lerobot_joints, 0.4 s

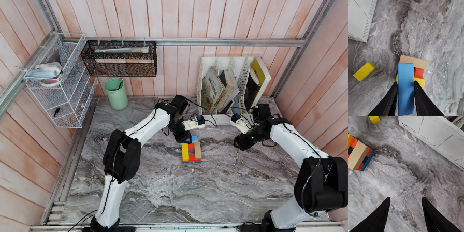R joints 3 92 68 -46 -11 -30, 355 -255 116, 31 21 -93, 57 -82 0, 60. L joints -32 125 109 -57 24 40, 376 -17 108, 1 -48 -88, -97 -21 11, 30. Camera -120 60 886, 63 -1 -77, -2 -100 0
{"right_j1.pos": 2.7, "right_j2.pos": 92.3, "right_j3.pos": 68.1, "right_j4.pos": -46.1, "right_j5.pos": -11.2, "right_j6.pos": -30.4, "right_grip.pos": 67, "left_j1.pos": -32.4, "left_j2.pos": 125.4, "left_j3.pos": 109.3, "left_j4.pos": -57.1, "left_j5.pos": 24.0, "left_j6.pos": 40.1, "left_grip.pos": 33}

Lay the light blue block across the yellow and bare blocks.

{"right_j1.pos": 2.8, "right_j2.pos": 92.8, "right_j3.pos": 68.6, "right_j4.pos": -46.4, "right_j5.pos": -11.1, "right_j6.pos": -30.6, "right_grip.pos": 68, "left_j1.pos": -33.8, "left_j2.pos": 129.1, "left_j3.pos": 115.0, "left_j4.pos": -64.4, "left_j5.pos": 28.6, "left_j6.pos": 51.1, "left_grip.pos": 21}
